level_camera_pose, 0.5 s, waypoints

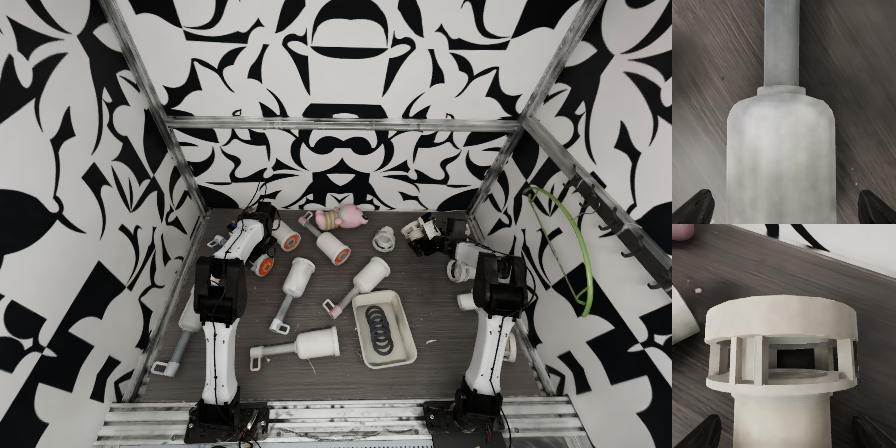R 357 870 673, -36 67 65, 88 1 48, 80. L -259 837 566, -33 93 18, 53 2 85, 87. Camera 900, 3 76 65, 100 -4 0
R589718418464567565588501548080 L435709391467593518553502585087

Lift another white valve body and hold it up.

L434715392467593518553502585087
